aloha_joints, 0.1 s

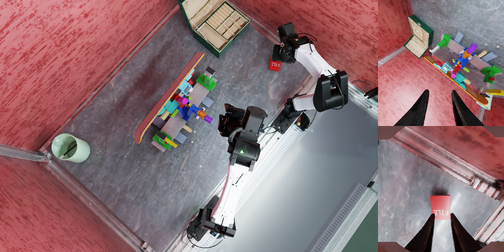R joints -33 76 48 -48 7 26, 202 -464 75, 12 -24 -96, -87 -49 2, 27. L joints -68 91 109 -68 -28 95, 215 -25 339, 65 -35 -68, -22 77 -61, 39. Camera 149 255 1323, 13 -16 -98, -77 -64 0
[-1.182, 1.595, 1.906, -1.181, -0.484, 1.661, 0.43, -0.578, 1.332, 0.833, -0.836, 0.123, 0.461, 0.30]

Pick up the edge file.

[-1.190, 1.656, 1.963, -1.199, -0.470, 1.695, 0.44, -0.578, 1.332, 0.833, -0.836, 0.122, 0.461, 0.30]
